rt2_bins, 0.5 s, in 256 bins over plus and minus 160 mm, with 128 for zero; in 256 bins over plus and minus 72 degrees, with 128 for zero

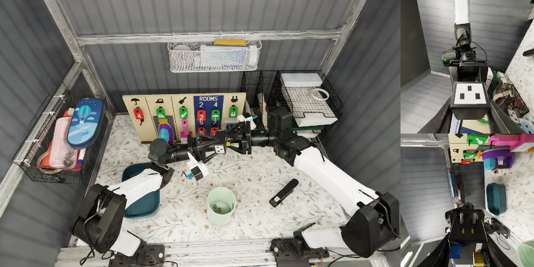R 303 -35 330, 19 96 -22, -13 -20 -97, 48. L 275 -3 327, 6 -98 19, -13 -20 -97, 48. Camera -112 57 900, 61 -1 -79, -4 -100 -2

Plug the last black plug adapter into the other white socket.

0 127 128 129 128 128 128 245 128 128 129 128 128 128 72
